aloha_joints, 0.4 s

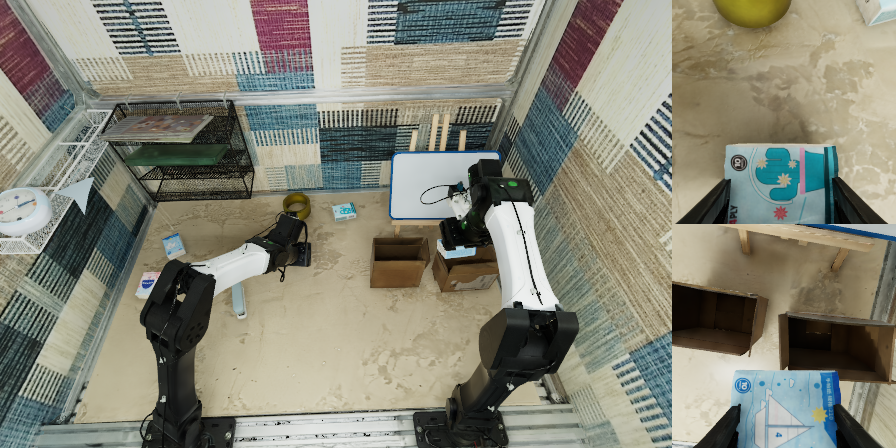R joints -6 96 103 -81 -4 -12, 351 -329 229, 25 4 -97, 12 -99 -1, 63. L joints -30 116 80 -19 -12 -18, 459 84 50, 57 -10 -82, -13 -99 3, 63. Camera -108 -48 901, 62 1 -79, -2 -100 -3
[-0.518, 2.028, 1.402, -0.331, -0.202, -0.321, 0.68, -0.102, 1.679, 1.803, -1.422, -0.069, -0.212, 0.68]

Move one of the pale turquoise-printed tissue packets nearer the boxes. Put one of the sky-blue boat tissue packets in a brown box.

[-0.669, 2.144, 1.578, -0.469, -0.374, -0.553, 0.24, -0.208, 1.873, 1.958, -1.508, -0.005, -0.233, 0.24]
